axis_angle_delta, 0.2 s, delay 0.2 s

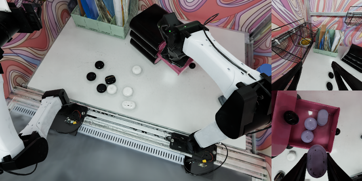R 318 -131 156, 40 -14 -91, -34 -94 -1, 41. L 198 362 387, 93 23 -27, 24 -97 0, 72. Camera -96 -66 696, 38 10 -92, 28 -96 0

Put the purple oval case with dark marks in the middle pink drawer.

right position: 4.8 -2.3 -0.8; rotation: -0.18 -0.34 -0.92 20.0; gripper: 1.7
left position: 0.0 0.0 0.0; rotation: -0.44 0.67 0.60 0.1; gripper: 7.2
